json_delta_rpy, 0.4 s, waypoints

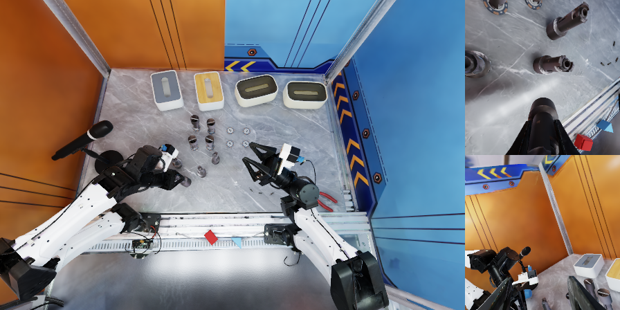R 221 -98 307, 41 84 35, 90 -31 -31, 59. L 166 141 114, 23 -51 -83, -22 -86 46, 24. Camera 15 -35 849, 34 -2 -94, 9 -99 5

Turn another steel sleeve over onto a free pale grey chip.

{"right": {"position": {"x": 7.0, "y": 18.2, "z": 2.4}, "rotation": {"roll": -0.1, "pitch": -0.8, "yaw": -0.2}, "grip": 0.64}, "left": {"position": {"x": 37.7, "y": -59.3, "z": 92.8}, "rotation": {"roll": -31.1, "pitch": 12.3, "yaw": 2.6}, "grip": 0.12}}
